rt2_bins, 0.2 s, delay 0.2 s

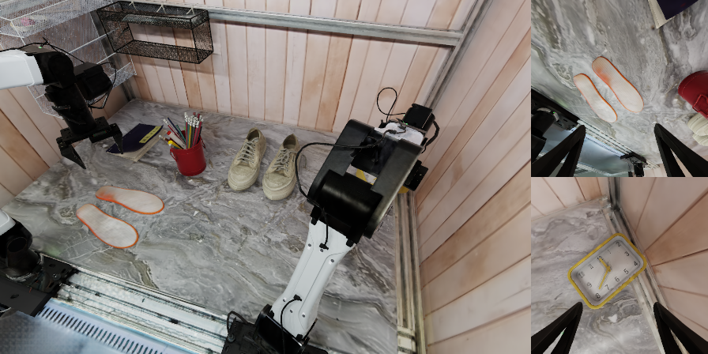R 485 -504 101, 50 -21 -84, -38 -92 0, 93. L 274 250 153, -6 -7 -100, 80 -60 -1, 92. Camera -103 -319 636, 65 20 -73, 29 -96 0

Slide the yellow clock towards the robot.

0 128 128 128 127 128 128 0 128 128 128 128 128 128 1
